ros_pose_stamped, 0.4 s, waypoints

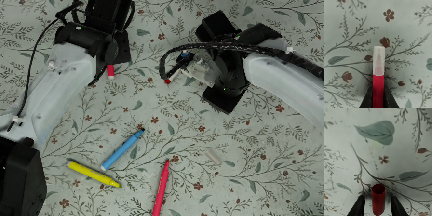R 350 -177 17, -1 0 -100, 71 -70 -1, 35. L 506 54 17, 41 -1 -91, -4 -100 -1, 14. Camera 154 -6 750, 26 -5 -97, -17 -99 0
right_pose: {position: {x: 0.3501, y: -0.1766, z: 0.0170}, orientation: {x: -0.922, y: -0.387, z: 0.007, w: 0.000}}
right_gripper: {position: 0.0350}
left_pose: {position: {x: 0.5062, y: 0.0544, z: 0.0169}, orientation: {x: 0.978, y: -0.018, z: 0.210, w: 0.001}}
left_gripper: {position: 0.0140}

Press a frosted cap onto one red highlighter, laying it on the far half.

right_pose: {position: {x: 0.3501, y: -0.1763, z: 0.0172}, orientation: {x: -0.921, y: -0.389, z: 0.007, w: -0.001}}
right_gripper: {position: 0.0000}
left_pose: {position: {x: 0.5060, y: 0.0544, z: 0.0167}, orientation: {x: 0.978, y: -0.018, z: 0.209, w: 0.001}}
left_gripper: {position: 0.0363}
